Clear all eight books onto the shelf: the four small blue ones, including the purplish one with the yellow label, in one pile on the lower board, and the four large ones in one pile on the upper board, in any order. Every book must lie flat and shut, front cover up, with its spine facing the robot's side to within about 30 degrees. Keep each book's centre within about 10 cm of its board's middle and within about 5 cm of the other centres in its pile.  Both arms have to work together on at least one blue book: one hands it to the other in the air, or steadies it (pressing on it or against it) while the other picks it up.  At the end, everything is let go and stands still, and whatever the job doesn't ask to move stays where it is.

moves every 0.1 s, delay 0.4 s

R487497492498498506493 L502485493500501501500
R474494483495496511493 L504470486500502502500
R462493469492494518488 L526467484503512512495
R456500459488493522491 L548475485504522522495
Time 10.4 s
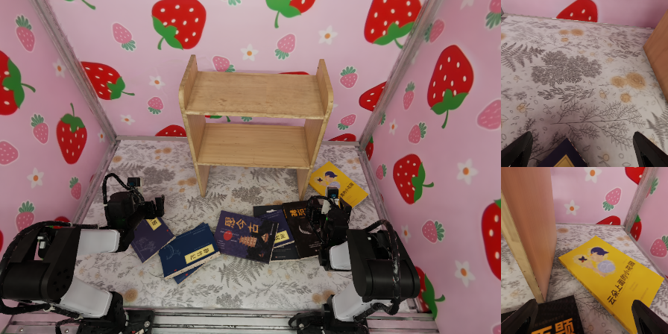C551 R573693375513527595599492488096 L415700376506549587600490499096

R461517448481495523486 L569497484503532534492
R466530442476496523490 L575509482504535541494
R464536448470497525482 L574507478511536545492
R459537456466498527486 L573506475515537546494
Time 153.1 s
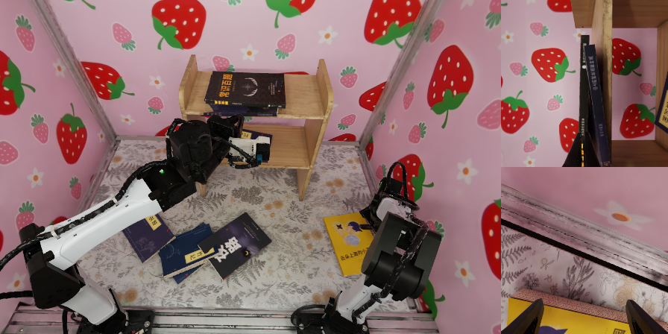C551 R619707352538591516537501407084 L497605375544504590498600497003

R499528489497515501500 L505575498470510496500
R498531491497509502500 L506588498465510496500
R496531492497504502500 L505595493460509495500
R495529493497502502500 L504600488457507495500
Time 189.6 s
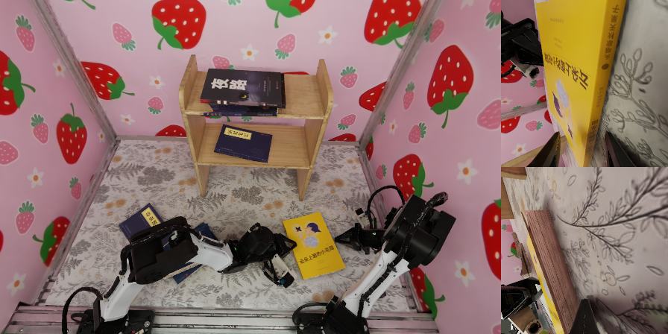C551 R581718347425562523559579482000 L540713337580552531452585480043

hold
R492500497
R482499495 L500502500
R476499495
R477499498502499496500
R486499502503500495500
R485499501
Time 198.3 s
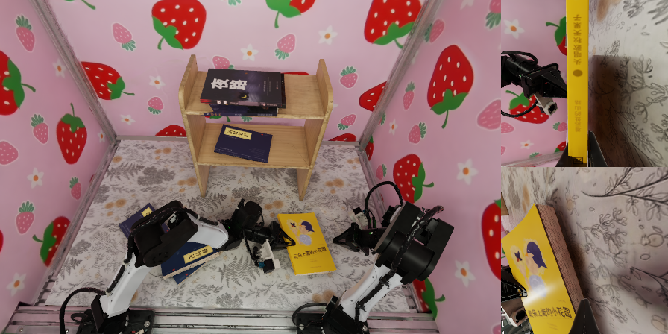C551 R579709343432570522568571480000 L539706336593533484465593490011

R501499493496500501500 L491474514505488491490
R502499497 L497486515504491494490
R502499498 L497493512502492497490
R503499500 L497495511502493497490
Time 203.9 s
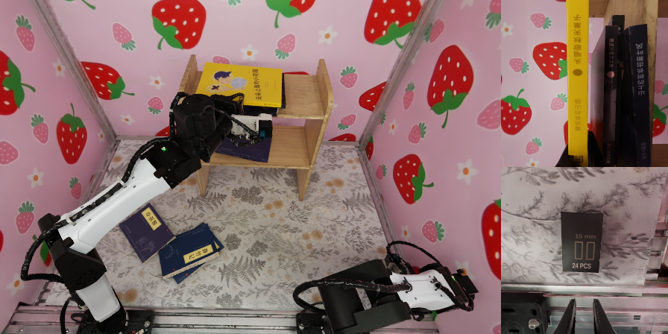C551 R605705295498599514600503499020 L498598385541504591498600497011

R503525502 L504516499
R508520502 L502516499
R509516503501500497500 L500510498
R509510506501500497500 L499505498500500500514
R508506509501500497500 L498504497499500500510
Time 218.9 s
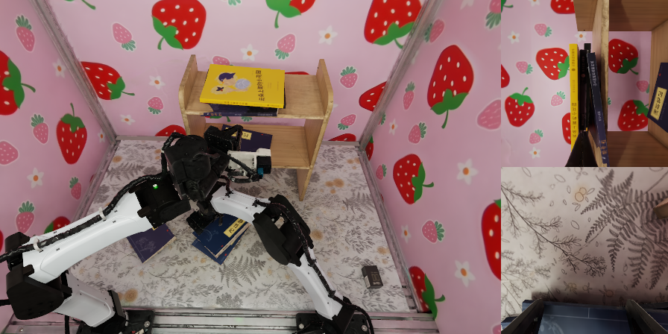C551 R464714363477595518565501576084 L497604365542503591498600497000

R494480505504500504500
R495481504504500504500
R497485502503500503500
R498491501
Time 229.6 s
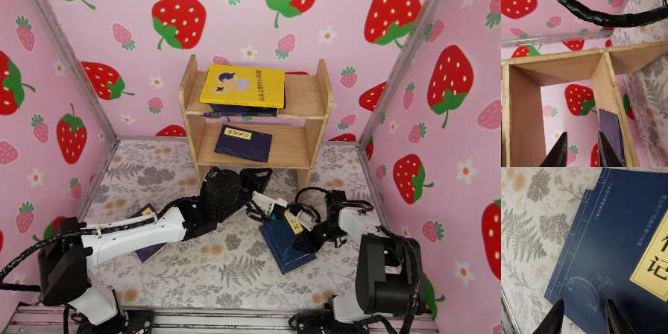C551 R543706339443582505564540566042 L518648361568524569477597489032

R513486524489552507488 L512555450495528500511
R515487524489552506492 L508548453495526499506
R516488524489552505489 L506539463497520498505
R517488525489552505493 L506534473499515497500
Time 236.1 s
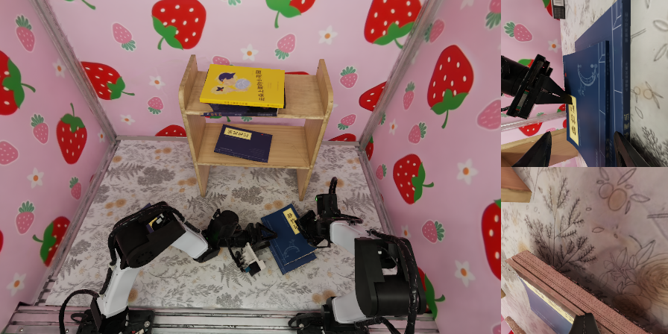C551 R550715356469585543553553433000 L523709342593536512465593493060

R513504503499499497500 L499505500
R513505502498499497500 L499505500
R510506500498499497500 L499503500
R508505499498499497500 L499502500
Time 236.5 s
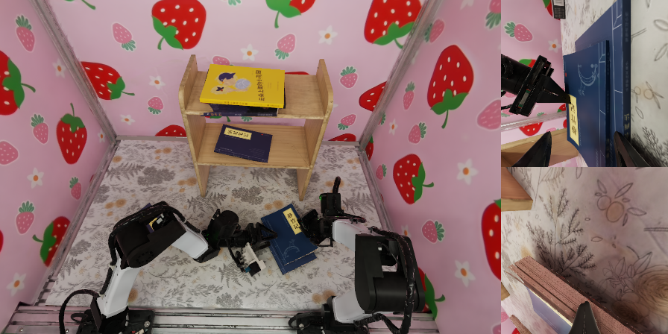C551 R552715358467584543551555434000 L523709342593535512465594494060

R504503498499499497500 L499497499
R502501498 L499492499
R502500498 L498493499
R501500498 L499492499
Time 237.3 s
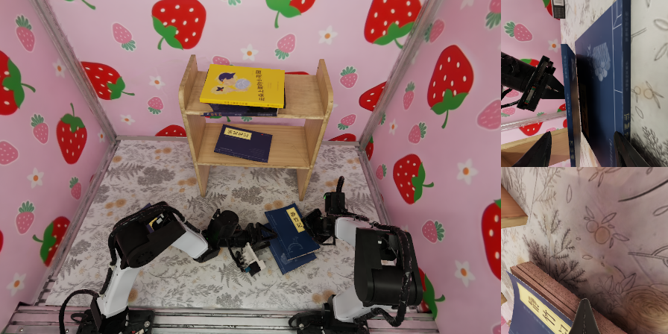C551 R555717359469585543552553433000 L523709342593536512465593493060

L500493500
L500493500
L501493501
L502493501
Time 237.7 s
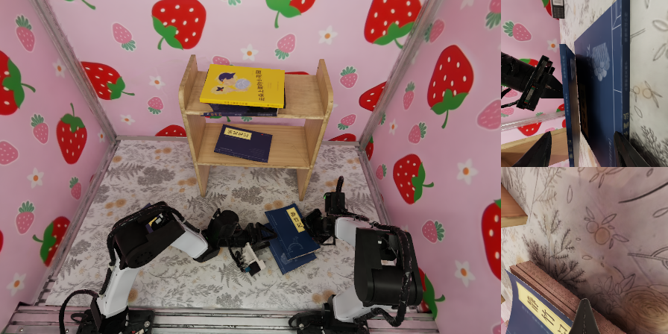C551 R555717359469585543553553434000 L523709342592537512464593493060

L502493501
L502493501
L502493501
L503489502
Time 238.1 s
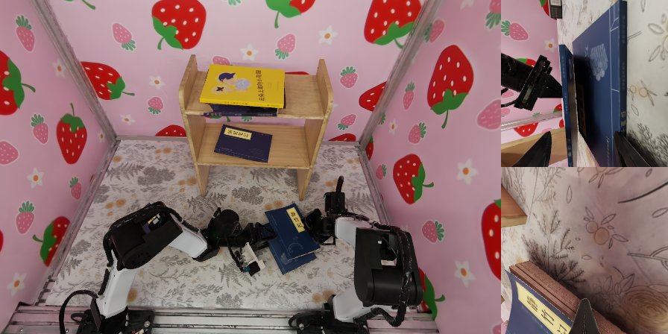C551 R556717359469585543553553433000 L523709342591539512462592491060

L505485502
L510486507502501498500
L515488512503502497500
L524488516503502497500
L529490516503502497500
L527498512502502498500
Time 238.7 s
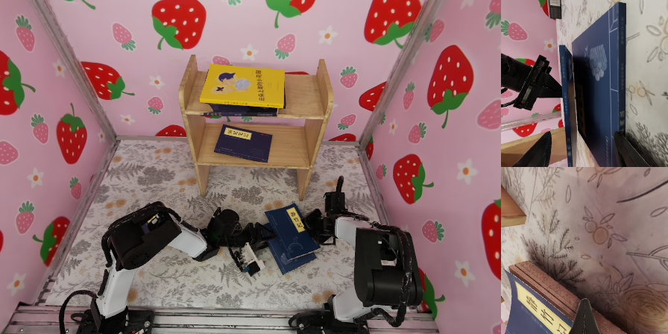C551 R556717358469585542553552433000 L522709342591540512461591490060

L524504507
L518502504
L516497502
L512497504497501497500
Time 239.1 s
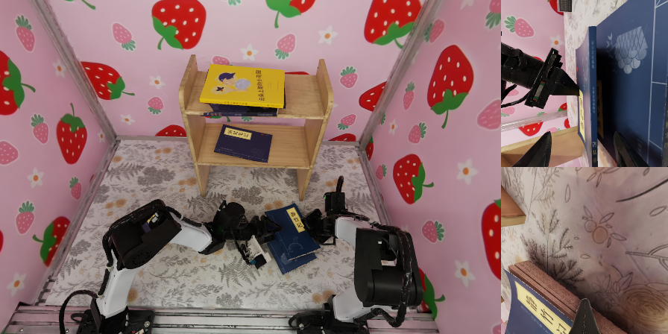C551 R556717358469585542553552433000 L528704347592537513463593493060

L509499507492500494500
L506505505493500494473
L504512501495501495473
L502514500498502495460
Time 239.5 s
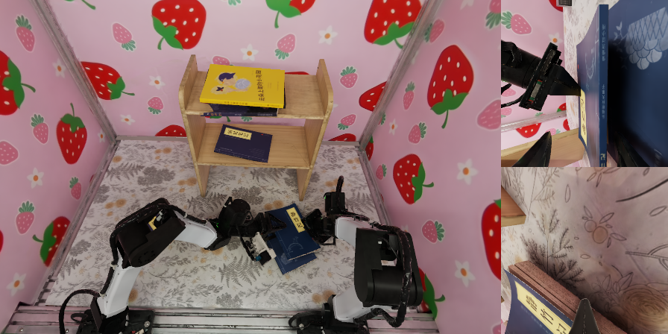C551 R556717358469585542553552433000 L531704349591538513462592491060

L502515497500502495467
R505483496 L502508497500502495482
R509466492500499500500 L503501498501502496500
R513449488501493497500 L500493495502501495500
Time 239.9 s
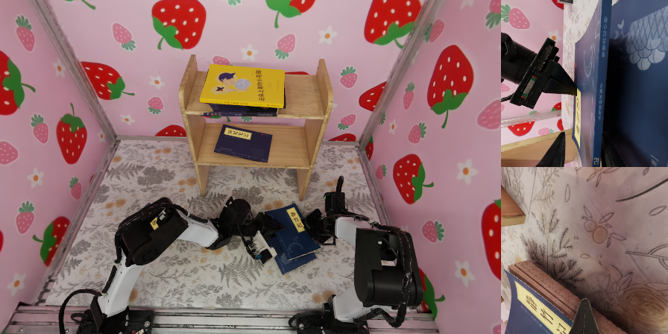C551 R556717358469585542553552433000 L531707350592538512463592485026

R513439488504487495500 L497485493503500493500
R510442481503477493500 L490477486504496491496
R508448472501471491500 L485469481506492489496
R505454467500467491500 L481465479508488486496
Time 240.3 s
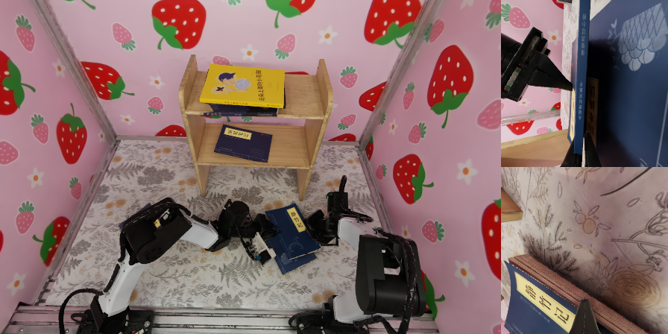C551 R558709355471586541553550432000 L530708350592536512466593484006

R502456464501466492500 L483462478510487484496
R498471472501474495500 L493464488509490484496
R495485482501483498500 L502465499508493486496
R494495492500490500500 L509464507508496487496
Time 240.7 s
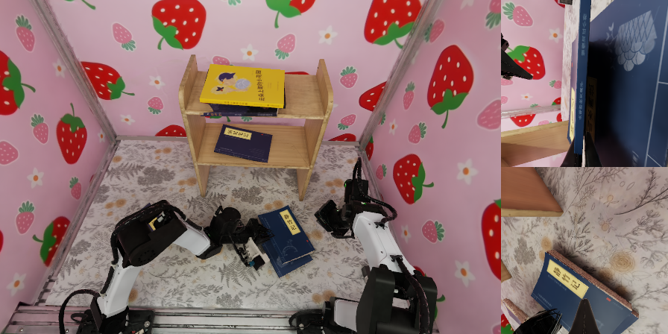C551 R563690351470587539570547447000 L522708344592535519468593483006

R496496499502494501500 L509466506507498488496
R497495504503496501500 L509469504506499489496
R498495506504497501500 L509470503506500489496
R499495507504498501500 L509472503506500490496
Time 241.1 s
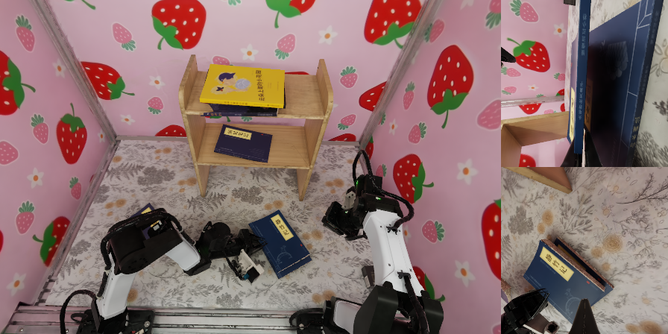C551 R564684344468589532581543460000 L518707339591531526472595483006

R499495506503499501500 L508476501505501492496
R500496506 L506482501504501494496
R501498505 L505488501503501496496
R501500503 L503495501
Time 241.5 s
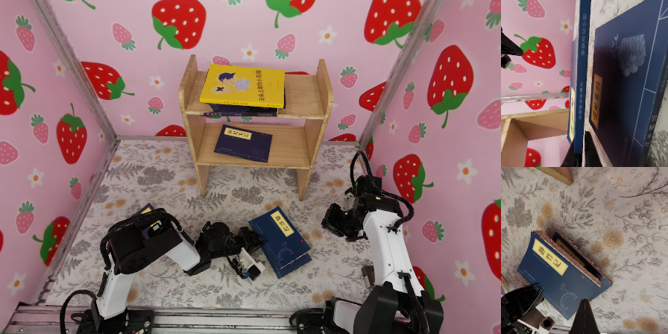C551 R563684343466589531582544463000 L519703340592526529478596485006

R501501502
L500503499
L500504498
L500505498
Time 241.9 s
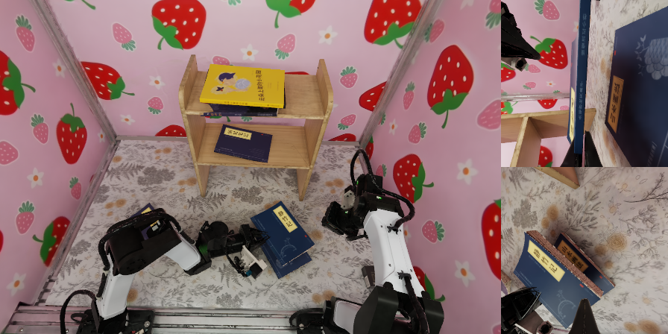C551 R563683344466588533582545465000 L521698341594519529483598489006

L500505498
L500504499
L500504499
L499504499
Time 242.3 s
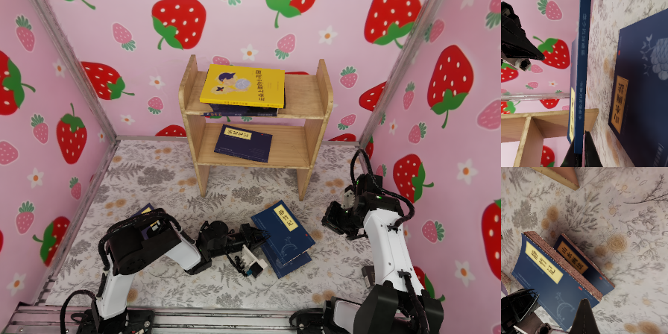C551 R563683344466588533582545465000 L521698341594519529484598489006

L499504499
L499504499
L499504500
L499504500
L497487509497494503496
L495469519496489504496
L488444527495482504496
L481425532495478503496
L468426528493475504496
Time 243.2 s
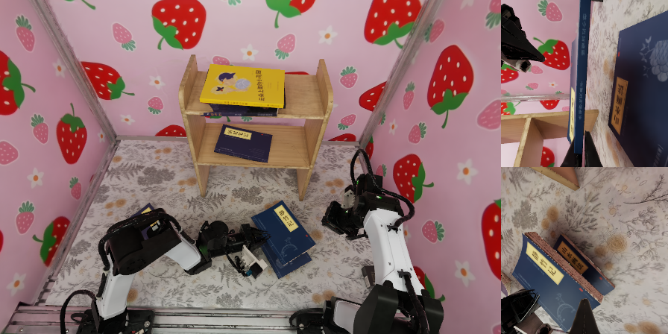C551 R563683345466588533582545465000 L521698340594520528483598489006

L457438523491474507496
L443452516489473510496
L434457512488472511496
L424459505489472511496
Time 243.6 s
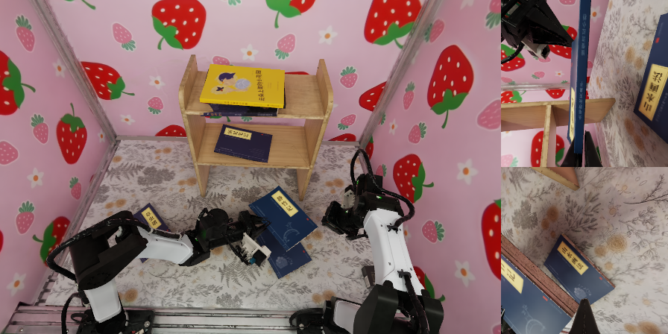C551 R563683345466588533582545465000 L518674346589519541486598485006

L418458500490471510496
L436468516490473509496
L456477534490474509496
L483494562489476509496
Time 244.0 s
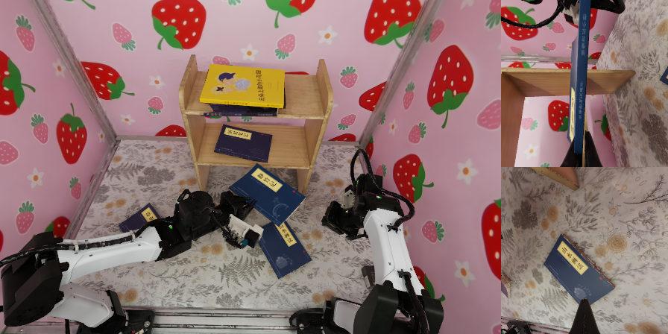C551 R563683345466588533582545465000 L505655347579525556486596477006

L498508577489478509496
L504516586490480507496
L503516587492481504496
L501512578495485501496
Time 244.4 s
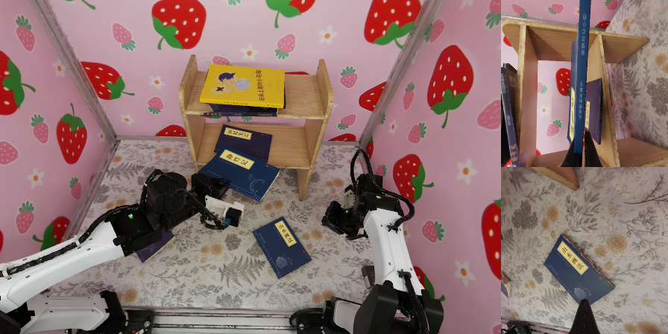C551 R563683345466588533582545465000 L490637352563530571488595470006

L500510570497488500496
L498511556499492500496
L499512549499495499496
L498514532500497499496
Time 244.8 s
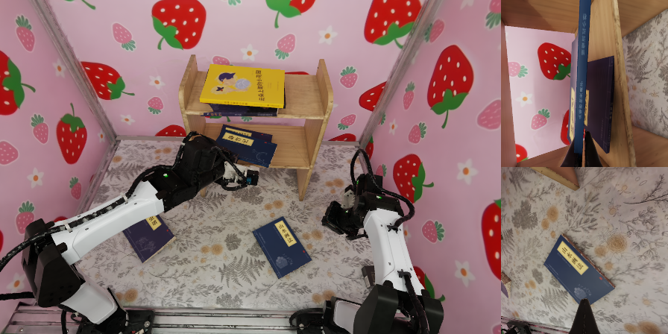C551 R563683345466588533582545465000 L494642379547543577487590458006

L499513521
L499510511
L499507508
L498509507
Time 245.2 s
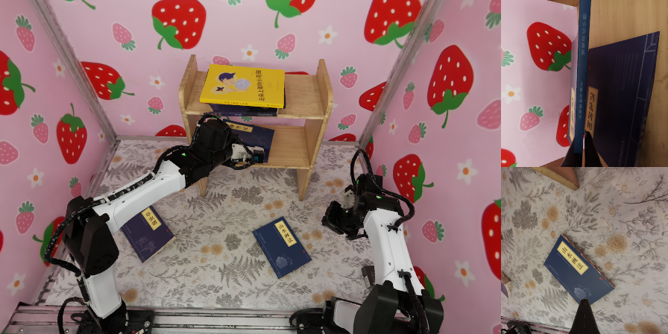C551 R563683345466588533582545465000 L495648398540545580490589455006

L497511506
L497506509501498500522
L497504511501498500522
L501510509500500507535
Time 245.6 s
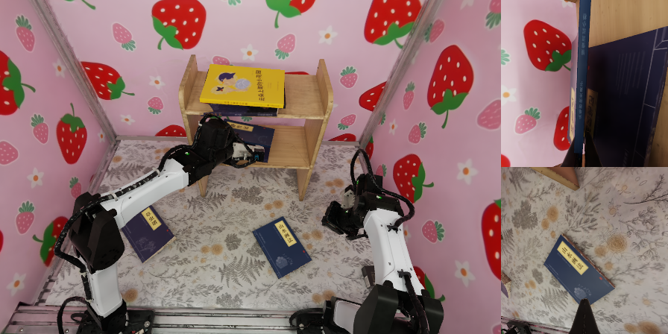C551 R563683345466588533582545465000 L496649399541544580491589455006

L505515506500501513519
L503519502500501513510
L498522497499500510500
L496520490499499507500
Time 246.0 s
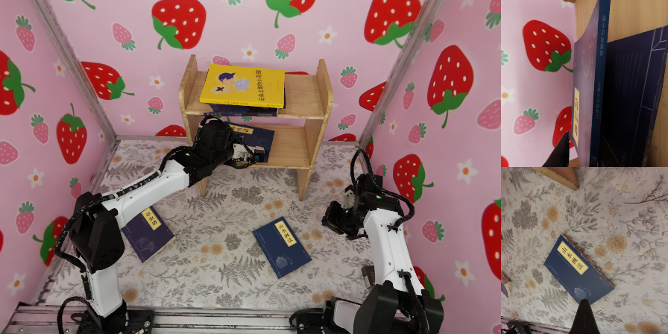C551 R563683345466588533582545465000 L496650400541544580490589456036

L493519485498498505500
L491509475500498503500
L489496467502498501500
L488495462
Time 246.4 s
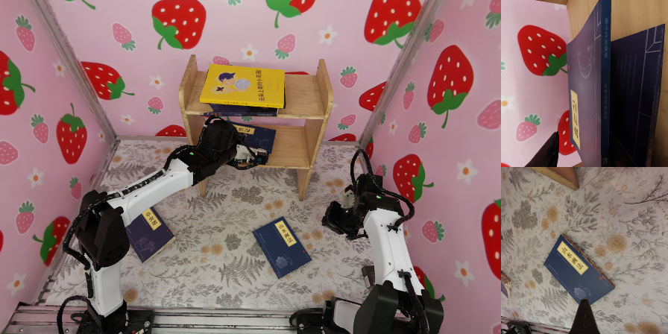C551 R563683345466588533582545465000 L498653400540547579483588456046

L488493463501497501500
L487489466501496500500
L486487467501495499500
L487492478500495500500
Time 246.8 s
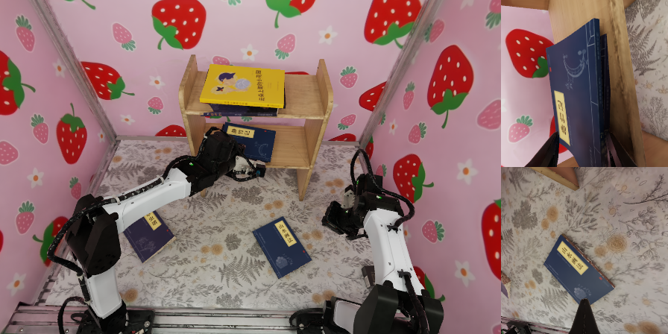C551 R563683345466588533582545465000 L496657390539549577479587455046

L488499488499495501500
L489506497499495502500
L489510499498496503500
L490509498498496502500
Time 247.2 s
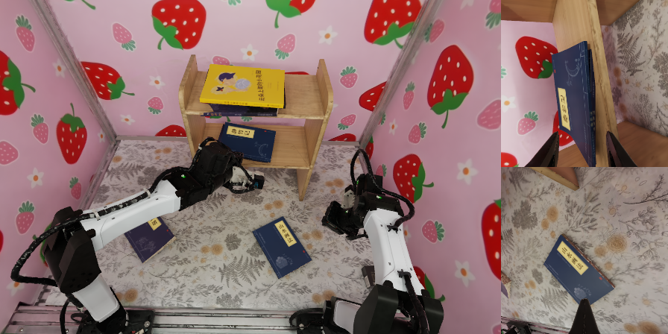C551 R563683345466588533582545465000 L496653381541547578480588457046

L491507499498496502500
L492505498498497502500
L494502499
L496500499
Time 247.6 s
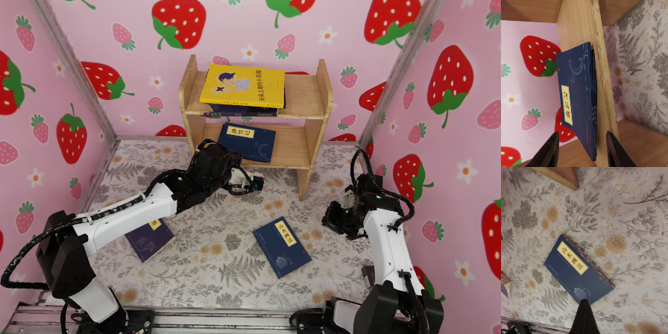C551 R563683345466588533582545465000 L495652379540547579481588458046

L498499500
hold
hold
hold
